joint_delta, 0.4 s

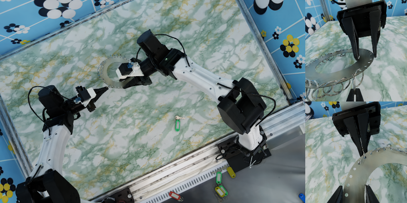R joints 23 129 94 -18 -61 -41, 418 29 103, -7 92 -39, 99 2 -14, 27. L joints -4 123 73 0 74 55, 430 109 93, 10 -97 -22, -99 -8 -10, 2. Camera 281 -23 815, 4 -2 -100, -42 -91 0

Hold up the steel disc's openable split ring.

R497509484572469531473 L507508472651551399498
